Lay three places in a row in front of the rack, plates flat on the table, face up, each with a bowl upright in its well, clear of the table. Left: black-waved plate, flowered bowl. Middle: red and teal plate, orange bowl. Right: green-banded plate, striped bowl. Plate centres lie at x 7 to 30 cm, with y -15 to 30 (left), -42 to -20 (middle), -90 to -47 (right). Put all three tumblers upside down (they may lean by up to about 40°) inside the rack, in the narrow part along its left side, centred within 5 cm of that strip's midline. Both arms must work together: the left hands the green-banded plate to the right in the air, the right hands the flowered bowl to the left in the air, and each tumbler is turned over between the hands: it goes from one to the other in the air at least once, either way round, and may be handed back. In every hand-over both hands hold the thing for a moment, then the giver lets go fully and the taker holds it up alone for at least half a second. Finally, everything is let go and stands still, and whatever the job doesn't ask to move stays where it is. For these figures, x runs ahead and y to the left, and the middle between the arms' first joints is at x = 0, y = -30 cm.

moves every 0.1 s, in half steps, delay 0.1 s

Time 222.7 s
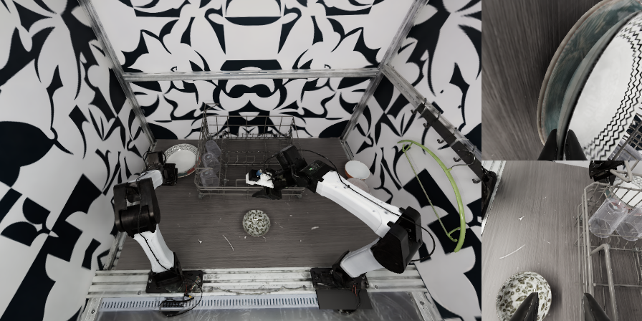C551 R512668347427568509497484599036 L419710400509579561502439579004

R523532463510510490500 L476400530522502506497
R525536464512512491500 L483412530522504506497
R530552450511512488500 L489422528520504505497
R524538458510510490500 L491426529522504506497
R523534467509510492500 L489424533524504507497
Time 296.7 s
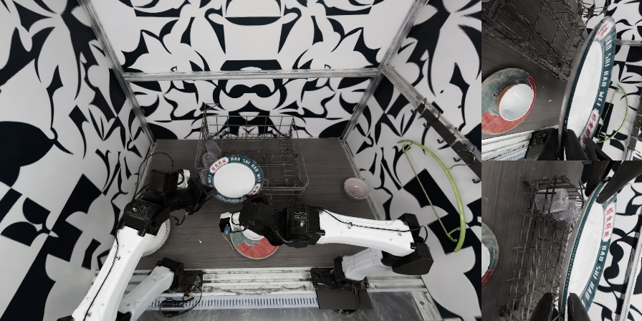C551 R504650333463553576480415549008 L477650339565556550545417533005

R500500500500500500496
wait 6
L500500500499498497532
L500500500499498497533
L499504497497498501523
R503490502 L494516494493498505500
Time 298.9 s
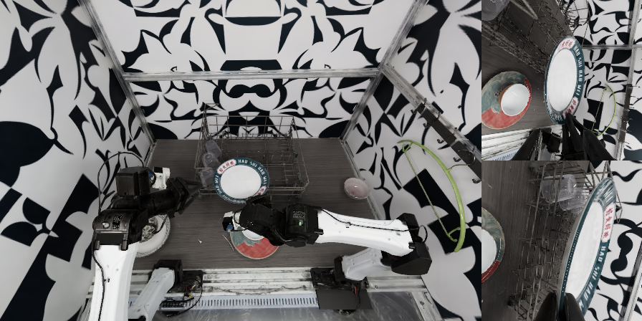C551 R509653334471557577481418553005 L467637332565551557543414528037

R587490528506544506496 L504532489485506503500
R597488523506546506496 L502528492487504502500
R604490519507546504496 L501520494490502501500
R606492516507544504496 L499514497493500501500
R613494515508546502496 L500510500
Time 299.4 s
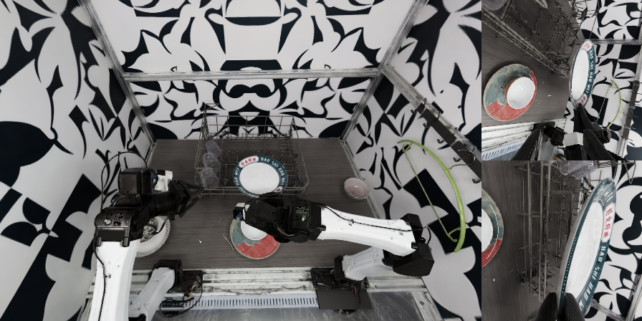C551 R522655338489558581494418558005 L467640330566555552545416531037

R618494511509546500496 L499506502
R620494510510546499496
R624496508508546498496
R625496506509546496496
R626496504510544494496
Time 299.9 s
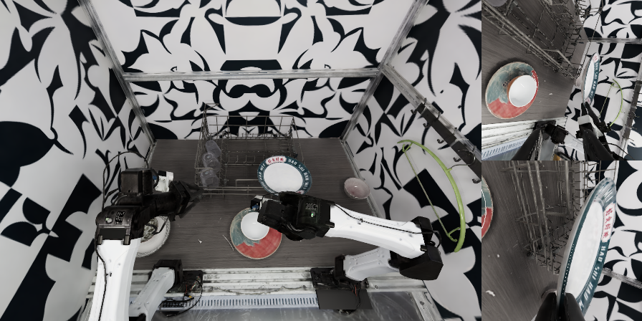C551 R540657339508559580510419558005 L467641330566556551545417533037

R598492502511534492496
R598496500509534492496
R601498500509536492496
R607502501509538489496
R613508499506544490496
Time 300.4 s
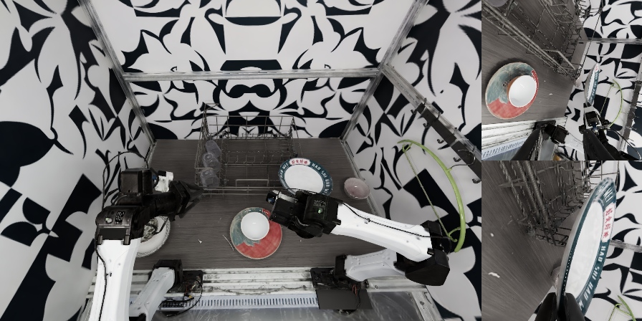C551 R555660339525560576524420555005 L467641330566556551545417533037

R612514497504546489496
R594512496504538489496
R587524492501540489496
R581532491498544492496
R581550486495552493496
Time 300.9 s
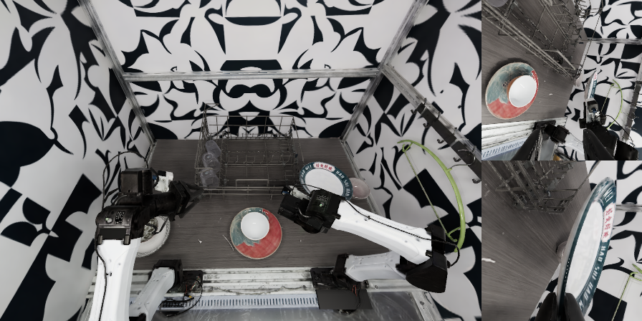C551 R570665339543560567538420547005 L467641330566556551545417533037

R578564480492556493496
R556548479492540491496
R554548473493538492496
R558548471496538491496
R562548468493536487496
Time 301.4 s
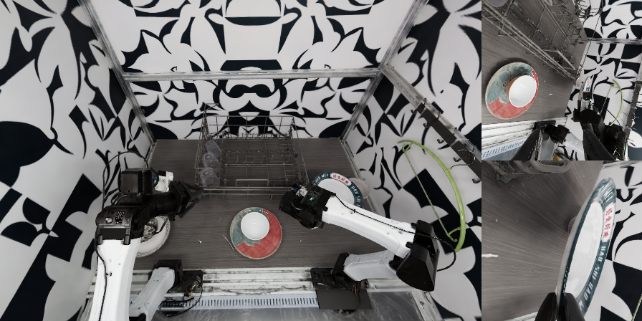C551 R579676338558563551553423536005 L467641330566556551545417533037

R564554463493538484496
R564554460494538485496
R563554457495538484496
R568554453494538483496
R566554452495538481496
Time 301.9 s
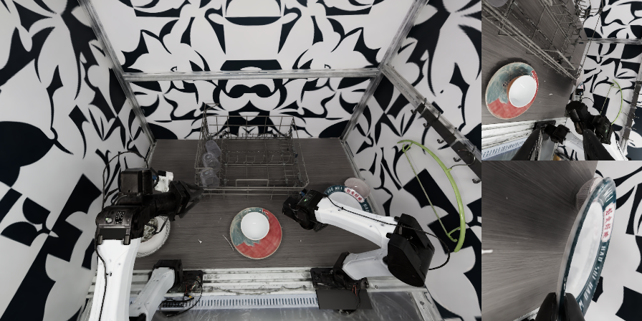C551 R588689333569563535559422523005 L467641330566556551545417533037

R568552449495538481496
R566556448493538480496
R563556448493536480496
R559552453493532480496
R546548459492522482496
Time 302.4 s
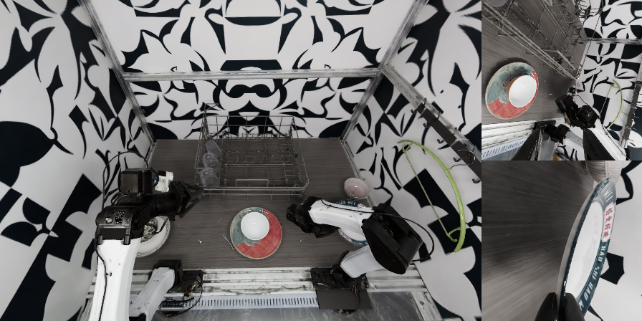C551 R597704328578560519559420509005 L467641330566556551545417533037

R535540467492514486496
R527532472490508485496
R526524474487506486496
R527518472486504485496
R528510470484502484496
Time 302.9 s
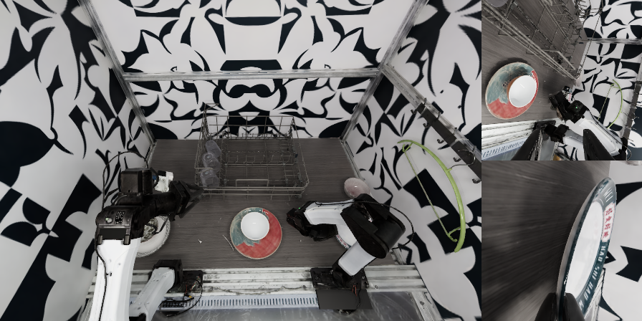C551 R599714327579559515560420502005 L467641330566556551545417533037

R527506469484502484496
R524506470485504487496
R521508471486504488496
R518512471487506490496
R517516470489506491496
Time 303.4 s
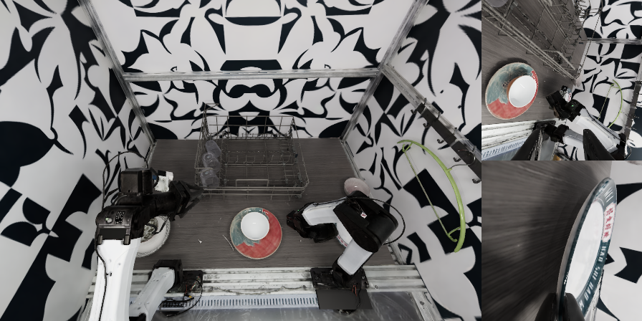C551 R600716326581556515556417504005 L467641331566556551545417533037

R516514472490506494496
R514512471490508497496
R511508472490508497496
R510508474491508500496
R511508472491508500496
R510508474491508500496
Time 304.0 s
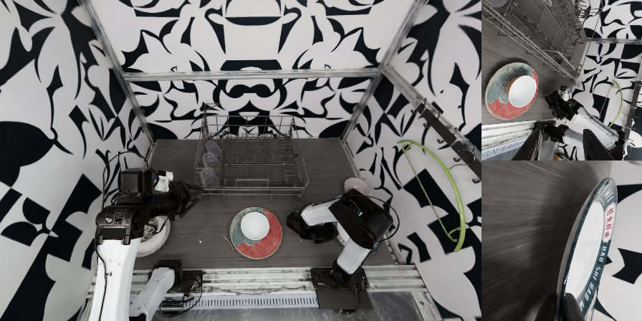C551 R601717326583554515554416506005 L467641331566556551545417533037

R508508474491508500496
R506506478493508501496
R505504480493508501496
R504502484495506502496
R504502484495506502496
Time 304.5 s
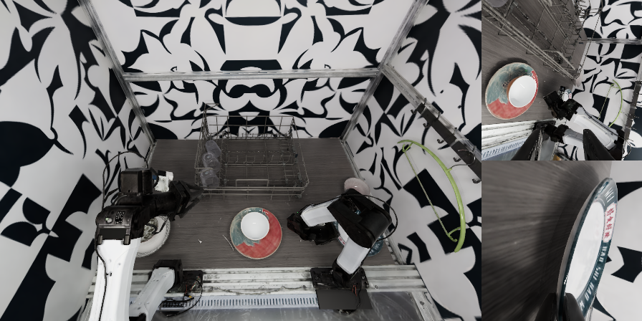C551 R602718325583553514553415506005 L467641331566556551545417533037

R503504486495506502496
R501502489496504500496
R499502493
R498502495
R499502497
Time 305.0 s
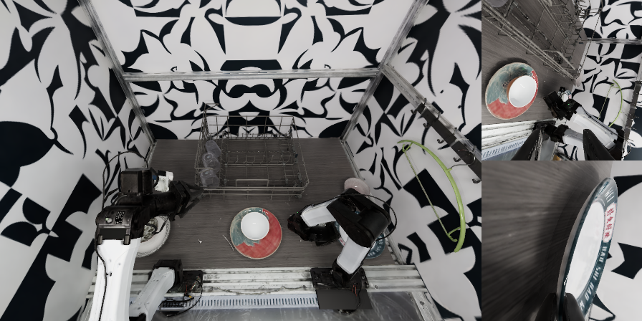C551 R603718323584553511553415506005 L467641331566556551545417533037

hold
hold
R498502499497500501520
R498502499497500501520
R498500499497500501515
R502494505
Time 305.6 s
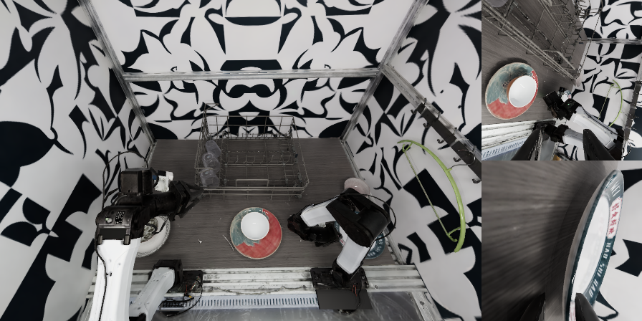C551 R602719322583555509555417506023 L467641331566556551545417533037

R502494505
R501494507
R482478504
R462462502
R446444502501494498500
R445428504501494494500
R488406516504494505500
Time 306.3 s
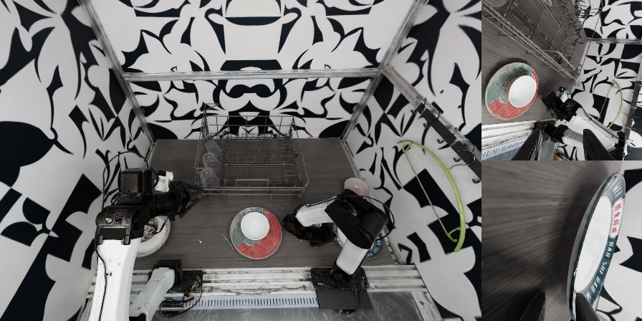C551 R595717322580559508559419505023 L467641331566556551545417533037

R530388533508492514500
R559394554509490521500
R565412569504482518500
R558434576498474508500
R551446588500472509500
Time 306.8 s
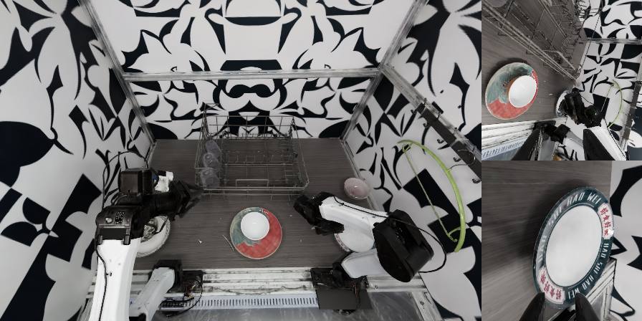C551 R599705327566575507575434494023 L467641331566556551545417533037

R545450599505472512500
R542452604507474516500
R539454607508476518512
R539454607510478519512
R539458607509480521506
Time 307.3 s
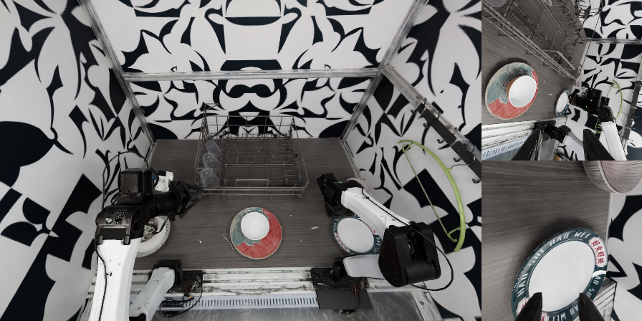C551 R607700341552585509585448496032 L467641331566556551545417533037

R541462603507480520500
R540464600507482520500
R538464595508482518500
R529466571508484511500
R524468559507486508500
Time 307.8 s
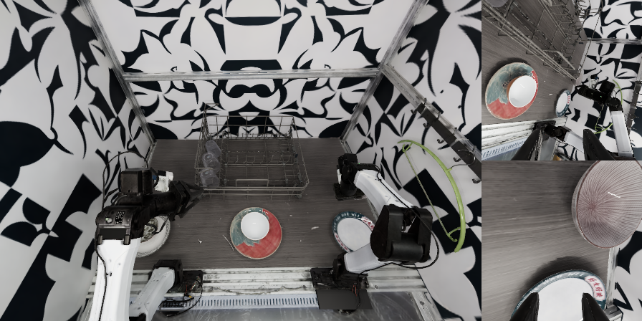C551 R614697358534593513594466497035 L467641331566556551545417533037

R523470549506488506500
R528470548505490503500
R529472539504492500500
R525472530503492499500
R523474524502492497500
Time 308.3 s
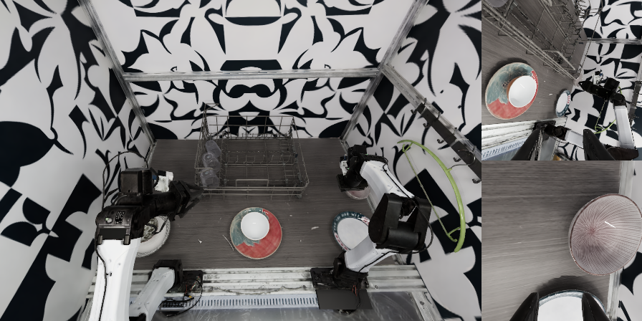C551 R617696367523596516597477498035 L467641331566556551545417533037

R522474522500492496500
R523476520501492494500
R523476520501494494500
R524476518501494494500
R522476514500494491500
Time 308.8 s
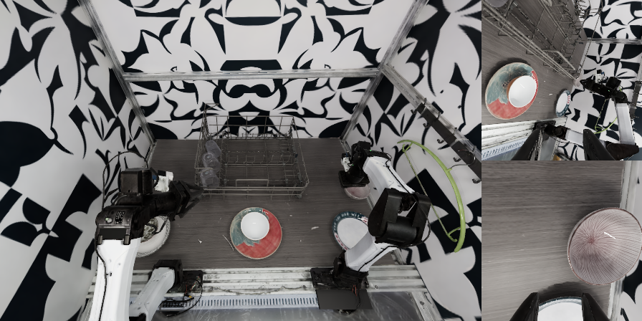C551 R618695371518597517598482499035 L467641331566556551545417533037

R520478509501494489500
R518478505500494488500
R518480505500494488500
R519478506501496487500
R520480505501496487500
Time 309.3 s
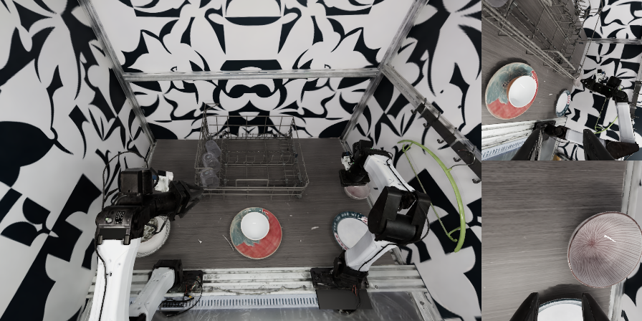C551 R618694372516597517599484500035 L467641331566556551545417533037

R519482504502496488500
R513486501500498491500
R510490499501498494500
R506492501
R504494500
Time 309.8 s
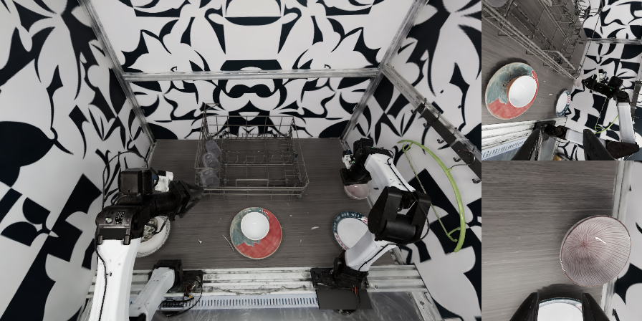C551 R620693372520596517598479502035 L467641331566556551545417533037

R502494501
R499496502
R499496502
R499496502
R499496502
R499496502
R499496502
hold
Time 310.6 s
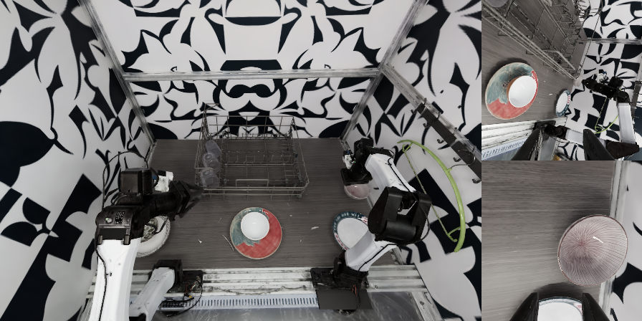C551 R621692372521596518598479502035 L467641331566556551545417533037

hold
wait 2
R504526505
R509552508
R513574510
R515588511
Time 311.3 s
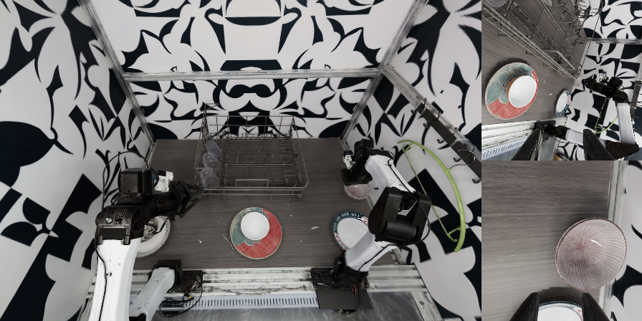C551 R622694373521596519598478501035 L467641331566556551545417533037

R514588517
R512586516
R510574515
R508566514
R508562511
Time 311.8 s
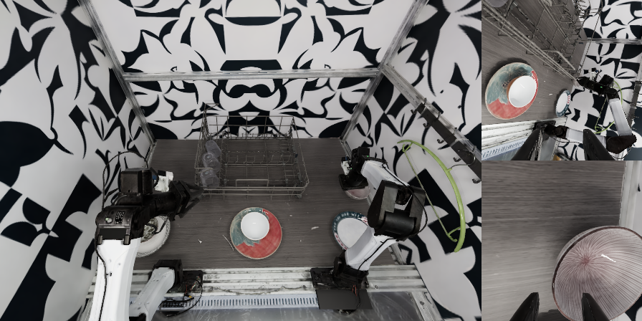C551 R625706375522596519597478500035 L467641331566556551545417533036

R505564507
R502554501495498502500
R498542499494498503500
R497532496494498503476
R496528495494498503476
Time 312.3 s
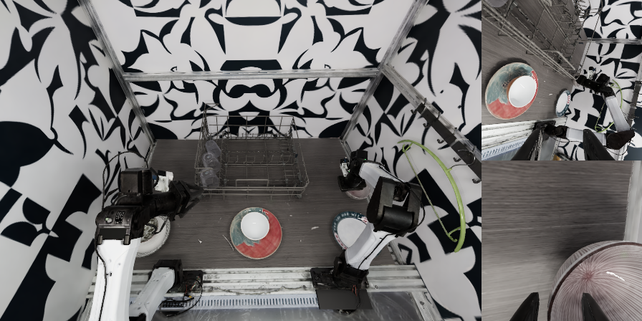C551 R626711377522595521597477500029 L467641331566556551545417533036

R497530494492498502488
R497530494492500502500
R498526492492500502500
R497516494
R498506495497500501488
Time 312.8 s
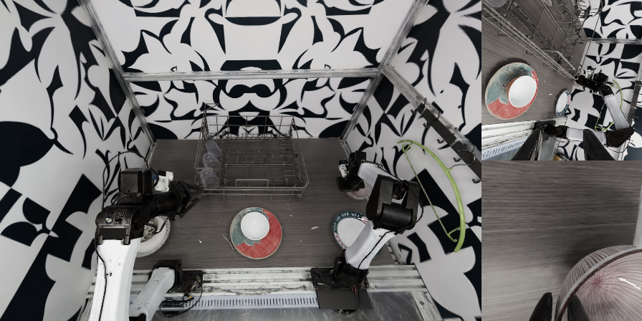C551 R626714377521596519598479501012 L467641331566556551545417533036

R497502496498500499488
R496504495497500501493
R496504495499500502493
R496504495499500502493
R496488495
R496474495
R496448495
R496422495
R497396496
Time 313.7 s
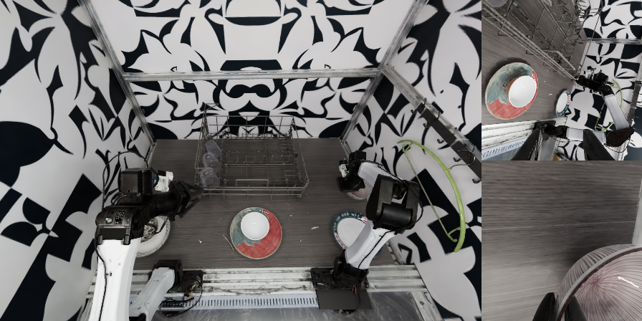C551 R626714376521596517598479501007 L467641331566556551545417533036

R501376503
R503392506509500496493
R503418504509500496493
R503448499506500497493
R503460499505500496493
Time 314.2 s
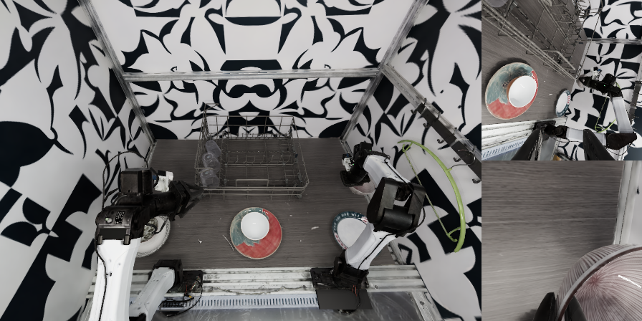C551 R625703376519597515598481502007 L467641331566556551545417533036

R506458506507500495493
R506458510510500494493
R508460511510500494493
R506466510510500494493
R505478507506500494493
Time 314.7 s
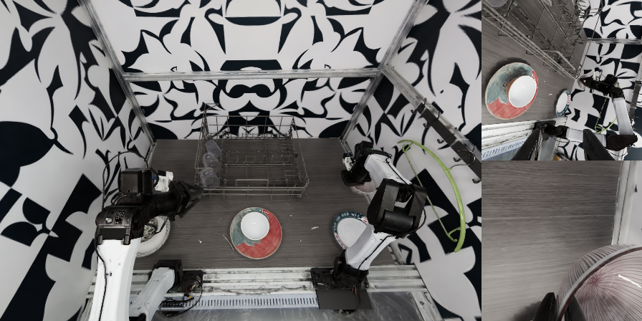C551 R625699375519597516598480502007 L467641331566556551545417533036

R503494502
hold
R501506498
R500506500
R500506500
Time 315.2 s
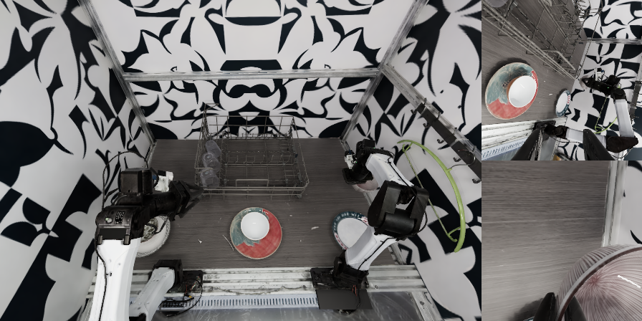C551 R626697376521596518598478501007 L467641331566556551545417533036

R500506500
R500504500
R500504500
R500506500
R500506500
R500504500
R500504500
R500504500
R500504500
R500504500
R500504500
R491506472
R482506442499502502493
R474504419
R475486415503504499493
